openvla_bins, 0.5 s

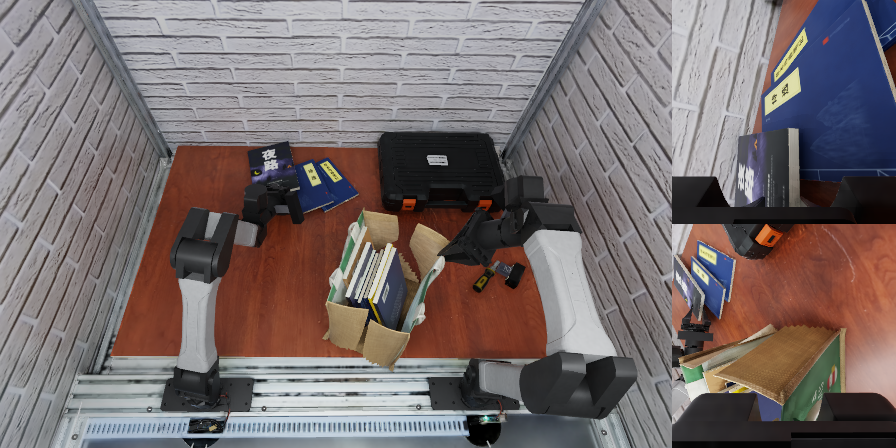R 234 69 785, -47 16 87, 67 70 23, 11. L -189 -105 1135, 38 -53 76, 20 85 49, 32. Camera 928, 1 -54 -84

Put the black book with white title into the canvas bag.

128 128 128 128 128 128 0 126 124 129 130 127 127 111
